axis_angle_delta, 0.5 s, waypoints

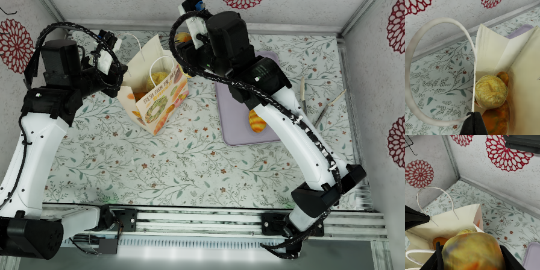R 415 49 368, 62 64 -46, 65 -75 -16, 51. L 401 221 275, 69 -41 -60, -52 -85 -2, 2. Camera 35 1 874, 29 0 -96, 2 -100 1

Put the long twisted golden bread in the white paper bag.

right position: 0.6 8.3 2.2; rotation: 0.32 -0.79 0.53 20.9; gripper: 4.6
left position: 0.0 0.0 0.0; gripper: 0.0
